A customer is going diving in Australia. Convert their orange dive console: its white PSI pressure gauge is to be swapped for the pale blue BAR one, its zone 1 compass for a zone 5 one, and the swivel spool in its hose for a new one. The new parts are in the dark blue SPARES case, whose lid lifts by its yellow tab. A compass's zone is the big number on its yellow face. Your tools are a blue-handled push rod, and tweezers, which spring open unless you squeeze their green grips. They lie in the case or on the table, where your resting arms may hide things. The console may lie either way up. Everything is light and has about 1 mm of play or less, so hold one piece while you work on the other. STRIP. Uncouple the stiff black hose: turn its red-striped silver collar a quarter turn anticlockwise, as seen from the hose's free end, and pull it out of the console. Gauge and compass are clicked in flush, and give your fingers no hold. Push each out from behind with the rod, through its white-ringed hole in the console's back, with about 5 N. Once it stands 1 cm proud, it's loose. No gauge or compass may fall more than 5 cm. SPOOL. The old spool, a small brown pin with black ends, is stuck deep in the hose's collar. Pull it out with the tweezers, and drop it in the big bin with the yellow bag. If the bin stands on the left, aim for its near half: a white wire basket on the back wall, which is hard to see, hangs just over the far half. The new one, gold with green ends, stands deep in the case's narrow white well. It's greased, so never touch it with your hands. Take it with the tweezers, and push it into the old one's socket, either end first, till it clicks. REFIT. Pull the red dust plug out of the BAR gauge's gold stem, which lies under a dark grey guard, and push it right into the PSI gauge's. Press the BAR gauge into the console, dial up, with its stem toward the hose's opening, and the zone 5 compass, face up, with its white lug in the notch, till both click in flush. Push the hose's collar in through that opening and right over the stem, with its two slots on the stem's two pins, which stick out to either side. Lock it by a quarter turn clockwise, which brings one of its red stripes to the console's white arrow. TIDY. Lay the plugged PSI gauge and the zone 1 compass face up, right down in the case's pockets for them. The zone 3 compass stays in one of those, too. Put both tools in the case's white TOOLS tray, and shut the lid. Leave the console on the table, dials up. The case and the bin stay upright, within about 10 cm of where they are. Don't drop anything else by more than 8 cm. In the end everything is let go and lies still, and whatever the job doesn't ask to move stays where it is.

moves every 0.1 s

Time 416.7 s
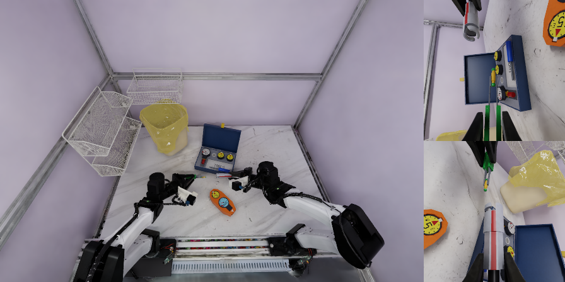C551 R528687352418538542501426568020 L486689350575529560484595473015

L507479490509506488500
L510479495508505491500
L511480498507504493500
L513485498505504494500
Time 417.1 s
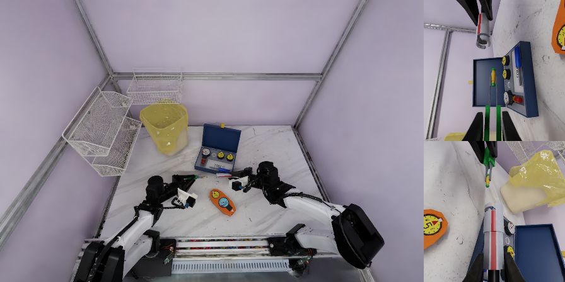C551 R528687352418538542501426568020 L488686348578521559490597479015

L513490498504503496500
L512493500503501496500
L510493501503500497500
L506493503502499497500
